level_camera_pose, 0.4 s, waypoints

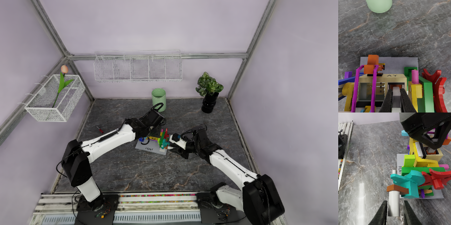R 20 731 348, -84 50 20, 23 1 97, 26. L -83 715 454, 13 83 55, 97 0 -23, 9. Camera 878, 0 77 63, 100 0 0
R505683337416550520523501597026 L479679364513583555597500477009

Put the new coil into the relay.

R505683337416550520523501597025 L480681364513583554597500477000
